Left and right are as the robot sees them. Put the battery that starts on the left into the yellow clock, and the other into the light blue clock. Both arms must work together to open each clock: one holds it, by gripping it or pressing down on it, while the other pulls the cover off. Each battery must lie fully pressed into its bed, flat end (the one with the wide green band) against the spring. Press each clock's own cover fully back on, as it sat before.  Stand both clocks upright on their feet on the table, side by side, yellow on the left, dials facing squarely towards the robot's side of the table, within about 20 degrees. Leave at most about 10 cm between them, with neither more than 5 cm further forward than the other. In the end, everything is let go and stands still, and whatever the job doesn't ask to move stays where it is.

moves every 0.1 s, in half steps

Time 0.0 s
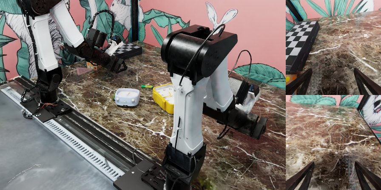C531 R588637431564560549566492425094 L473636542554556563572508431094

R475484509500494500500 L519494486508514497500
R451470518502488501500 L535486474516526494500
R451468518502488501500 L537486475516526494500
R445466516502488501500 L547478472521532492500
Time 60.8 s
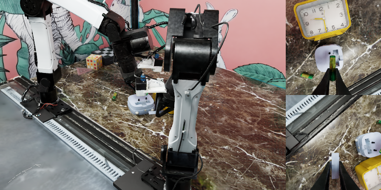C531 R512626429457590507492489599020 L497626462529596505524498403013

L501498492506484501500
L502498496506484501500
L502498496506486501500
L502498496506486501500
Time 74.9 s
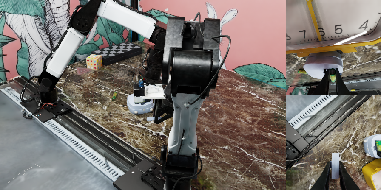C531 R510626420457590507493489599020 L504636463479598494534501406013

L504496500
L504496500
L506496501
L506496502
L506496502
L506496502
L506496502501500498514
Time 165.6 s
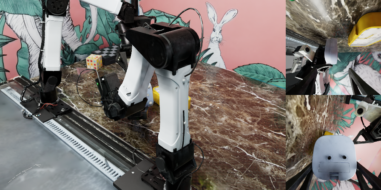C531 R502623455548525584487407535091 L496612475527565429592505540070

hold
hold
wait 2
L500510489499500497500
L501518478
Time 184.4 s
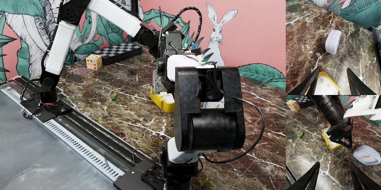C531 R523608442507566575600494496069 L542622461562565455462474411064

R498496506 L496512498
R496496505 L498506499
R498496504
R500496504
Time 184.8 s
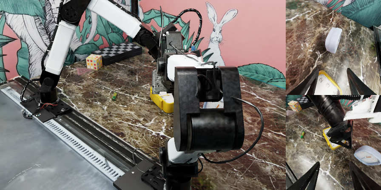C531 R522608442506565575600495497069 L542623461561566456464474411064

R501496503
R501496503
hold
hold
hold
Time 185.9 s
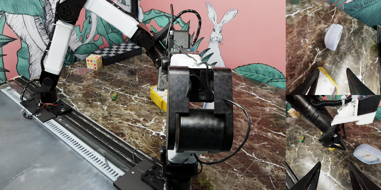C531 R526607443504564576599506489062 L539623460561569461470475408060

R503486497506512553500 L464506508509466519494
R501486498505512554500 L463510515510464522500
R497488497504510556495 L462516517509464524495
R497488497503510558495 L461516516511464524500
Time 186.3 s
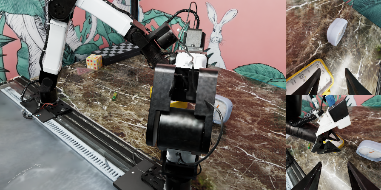C531 R530604443497561579593530480058 L534623459560576473486477404054

R497490497503510558495 L459518515511462524500
R494490498503508560500 L457516514511462524500
R494492498503506560500 L454516515511462524495
R496488498505506559500 L454516517511462524495
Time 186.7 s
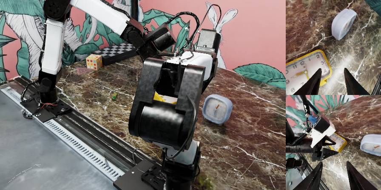C531 R534603443489558581579554473055 L529624459555582485502481402050

R496486498505506559494 L453518519513462525494
R496484500507506560494 L453520519513462525500
R496484500507506560495 L455522520513462525500
R496484500507504560500 L459520519514462523500
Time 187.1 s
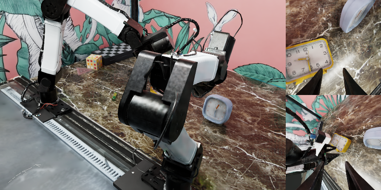C531 R536600443481550584560574470048 L522627459547588497519487403045

R496484498505504559500 L463520519515462522500
R498488499504502561500 L468520519515462522500
R499488497504502561500 L472524519515462522500
R499486497506502561500 L472532519516462524500
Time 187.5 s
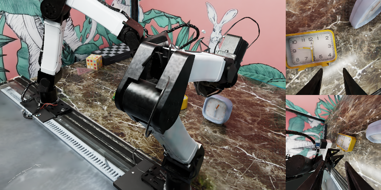C531 R540598443474542587536588469048 L518629459540591508534493406045

R497484497507500560500 L477534518513470521500
R497488497506498561500 L481528518511480516500
R491498496502496546500 L488516519509488510500
R489504495501494544500 L493512517508492508500
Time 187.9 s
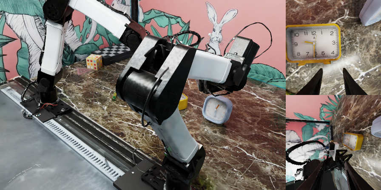C531 R542594444468531589514595472048 L516631460535593513542497409045

R490504493501494544500 L494512515508494508500
R494506493499496543500 L496512514508494508500
R495508491500496546500 L497512512508496508500
R495504491502496546500 L499508508504498506500
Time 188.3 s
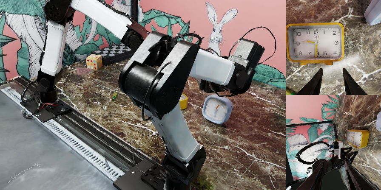C531 R544593444464524590497596474048 L516632461532594516544500410045

R495506491501496544500 L498504506
R492506494499494532500
R487506494499494522500
R485510494498494514500
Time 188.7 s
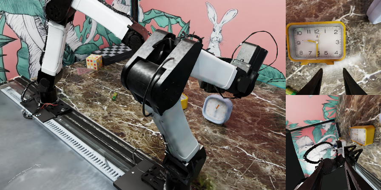C531 R545592444461518590486596475048 L516632461531594516544501410045

R487514494497494512500
R488518493495496511500
R488518493496496509500
R490518493496496509500
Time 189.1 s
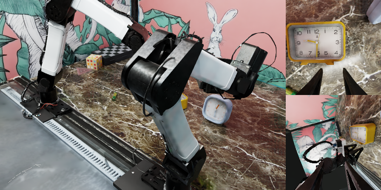C531 R544592443459517590483595474048 L516632461531594516544501410045

R493512495498498506500
R496506498
hold
hold
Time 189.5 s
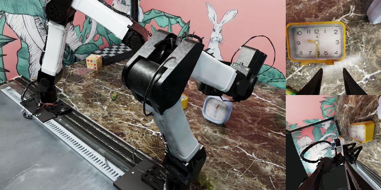C531 R543594443459517589481595473048 L516632461531594516544501410045

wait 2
L490498502499498497500
L482496507499496493500
L483512508498496495500
L486522507498498495500
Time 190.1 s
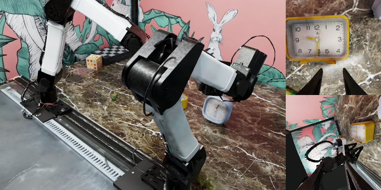C531 R543594443459517589481595474048 L513635462530594517544502410045

L500512504499498493500
L503516503499498493500
L504520506499498493500
L499528506
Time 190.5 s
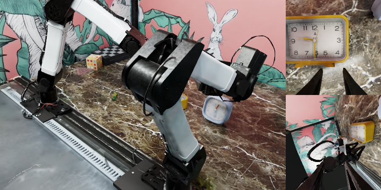C531 R543594443459517589481595474048 L514637462533593516544500410045

L497528507
L502522510
L505518513
L503516512
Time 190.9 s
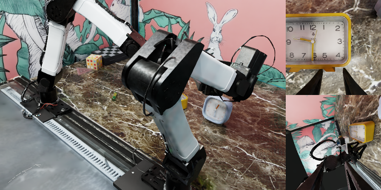C531 R543594443459517589482595474048 L515639462533593516545499411045

L506512511
L510508511
L511504509
L510502507
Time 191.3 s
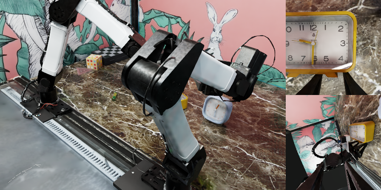C531 R543594443459517589482595474048 L516641463532593517545500411045

L507498503
L506498502
L506498502
L506498502
L506498502
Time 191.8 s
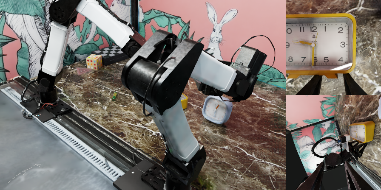C531 R543594443459517589482595474048 L516641464533593517545500411045

L504500502498500499493
L502500501498500499493
L502500501500500500486
L502500501500500500486
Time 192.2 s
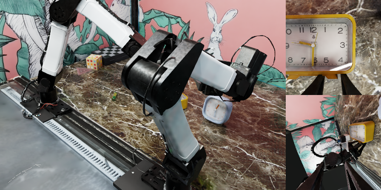C531 R543594443459517590482595474048 L517641464533593516545499411031

L500500500500498500486
L500500500500498500486
L499500502500498500486
L499500502500500500489
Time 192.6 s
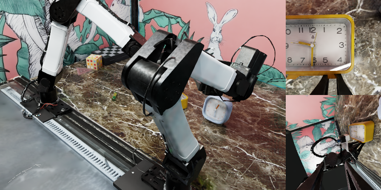C531 R543594443459517590482595474048 L517641464533593516545499411016

L497502501502500501490
L497500501500500500494
L497500501500498500494
L497500501500500500494
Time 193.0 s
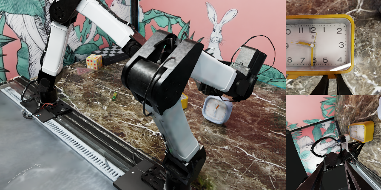C531 R543594443459517590482595474048 L517641464533593516545499411016

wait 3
L498482499
L497466501
L496442509494498498490
L497418516488496493490
L499406522478496486490
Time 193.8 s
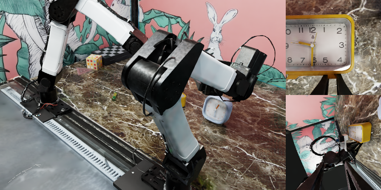C531 R543594443459517590482595474048 L515638466530594513547497412016

L504398521471494477490
L507408514464496472490
L506426507460496472490
R491476511 L501444503455498472490
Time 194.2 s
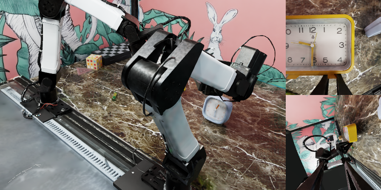C531 R543594443459517590481595473048 L515627471539592500551478417016

R480454522501504498500 L504452500452498471490
R472440534502506496500 L510446498451498466490
R471430542504508495500 L515436496451496462490
R476444551504510495500 L519428495452496460490
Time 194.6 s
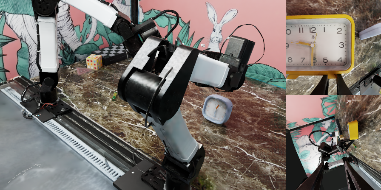C531 R537588447459518589482595473048 L513625475547587483555457428016

R476464555504512495500 L521424496451498457490
R474486561504514495500 L521424496451498457490
R472498564507514494500 L519424495451498457490
R473516569506516496500 L519422495452500455490
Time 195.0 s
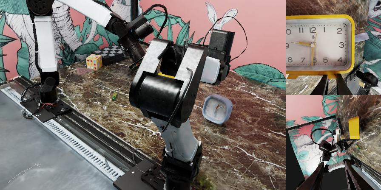C531 R529587455460518590484595474048 L513621478559575469553436445016

R473530569503518497500 L519418495452500455490
R473532567506518496500 L517416496452500455490
R473526567509518495500 L515416496452500455490
R477528564509518493500 L513416495452500455490
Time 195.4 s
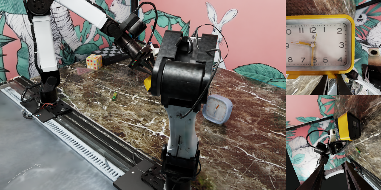C531 R521595464463521591484595472048 L513616481570558459547419466016

R478530560511518494500 L511414496452502453490
R484538552511516494500 L510412498452502453490
R487544545511516494500 L507412499452502453490
R491544537513514495500 L506414501457504453490
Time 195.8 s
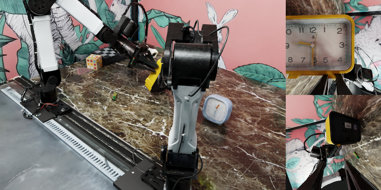C531 R517606471468522592485595472048 L513612484580538454539408491016

R494536530516512494500 L508418501465504455490
R495526526515510496500 L508426501472506458490
R500504520515508496500 L506436496484508467490
R499498517514508497500 L502440494487508468490
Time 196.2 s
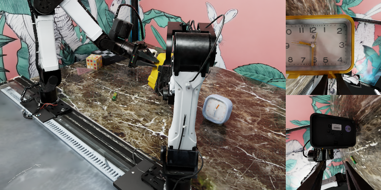C531 R516612474471521594486596475048 L514608486585522452529405508016

R498502514512506497500 L500446496491508470490
R494516513508504497500 L497456497492508473490
R494520508505504498500 L495462496493508475490
R494514508505504498500 L495460496495508476490
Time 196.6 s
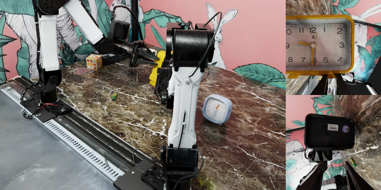C531 R515615475473519594487596477048 L515607488587514452524404516016

R494510508505504498500 L496458494498508475490
R496512509505502498500 L496460494499508478490
R496514509 L494462493499506478490
R497510507 L492466492502506479490
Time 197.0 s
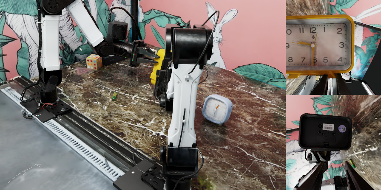C531 R515617475474518595487597478048 L515605489587508452520404521016

R496504505 L493470491503506482490
R497498503 L494470489507508483490
R497502503 L494470489507508483490
R497504503 L494474489508508486490
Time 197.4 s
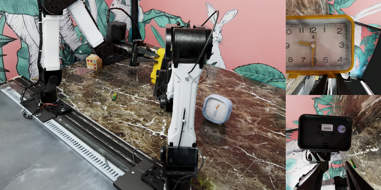C531 R515617476474517595487597479048 L515604488587506451518404521016

R497504503 L495478491507506488490
R497504503 L496484494507504490490
L497486497505502493490
L498492499
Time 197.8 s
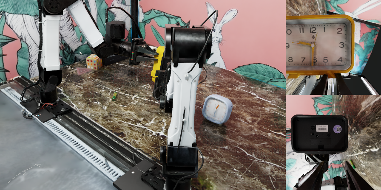C531 R514617476474517595487597479048 L514602488586503449514403519016

L500496500
L500496500
L502496501
L502496501
L502496501
L500496500
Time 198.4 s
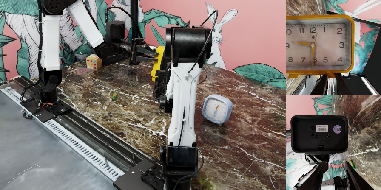C531 R514617476474517595487597479048 L514602487586503449514403518016

L500496500
hold
hold
hold
